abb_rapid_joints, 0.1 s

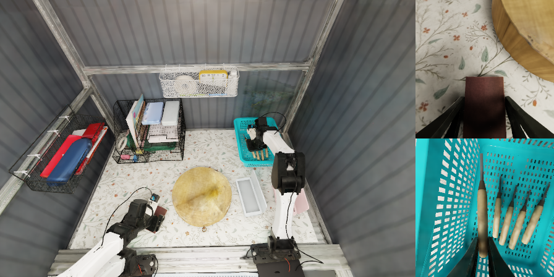R joints -4 123 102 -48 -6 -9, 500 -315 82, 35 10 -93, 13 -99 -6, 14. L joints -20 50 12 -19 2 6, 195 218 14, 49 -24 -84, -45 -89 0, 66. Camera -100 -36 899, 65 -3 -76, -8 -100 -3
T_ROB_R: MoveAbsJ [-4.1,122.7,102.0,-47.9,-6.1,-9.1], vmax, fine, tool0;
T_ROB_R: g_MoveTo 14.0;
T_ROB_L: MoveAbsJ [-20.2,49.9,12.0,-19.0,2.1,5.9], vmax, fine, tool0;
T_ROB_L: g_MoveTo 65.7;

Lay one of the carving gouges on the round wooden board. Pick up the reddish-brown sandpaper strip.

T_ROB_R: MoveAbsJ [-5.8,117.6,106.5,-56.9,-8.1,-13.4], vmax, fine, tool0;
T_ROB_R: g_MoveTo 0.0;
T_ROB_L: MoveAbsJ [-20.5,53.5,15.4,-20.3,0.7,4.2], vmax, fine, tool0;
T_ROB_L: g_MoveTo 54.9;
